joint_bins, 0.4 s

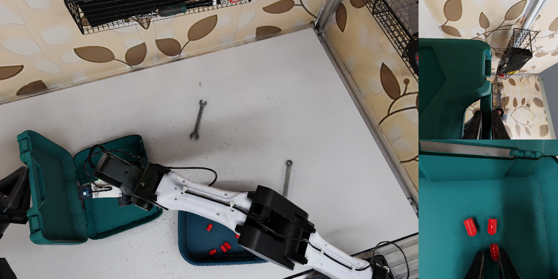R joints 51 146 119 -29 1 -37, 395 173 23, 37 44 -82, 93 -13 35, 18. L joints 22 102 38 68 65 -97, 406 310 214, 73 -68 5, 0 7 100, 14. Camera 159 -4 768, 35 -10 -93, -29 -96 0

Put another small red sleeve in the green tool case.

128 70 94 92 112 125 50 128 128 128 128 128 128 0
